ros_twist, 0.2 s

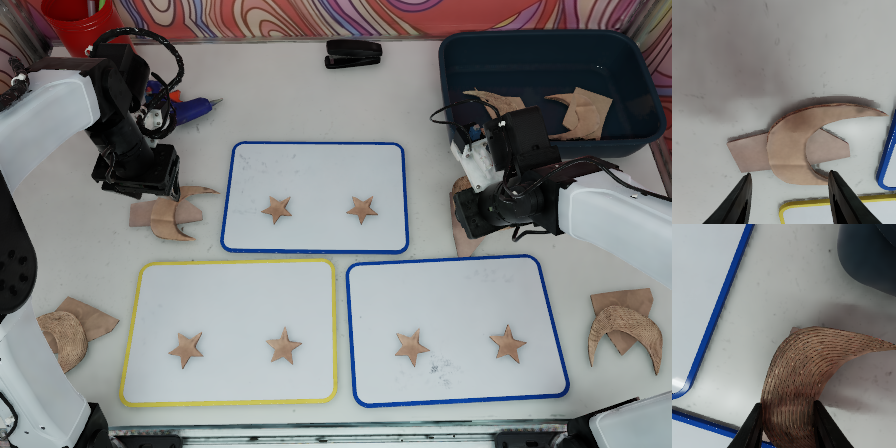R 340 -204 54, 38 14 -91, 36 -93 1, 36. L 377 277 55, 0 0 -100, -11 -99 0, 54. Camera -11 -3 718, 45 0 -89, -1 -100 -1

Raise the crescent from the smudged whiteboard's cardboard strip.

right_twist: {linear: {x: 0.000, y: 0.000, z: 0.000}, angular: {x: 0.00, y: 0.00, z: 0.00}}
right_gripper: {position: 0.026}
left_twist: {linear: {x: 0.001, y: -0.004, z: -0.001}, angular: {x: 0.03, y: 0.01, z: -0.02}}
left_gripper: {position: 0.055}
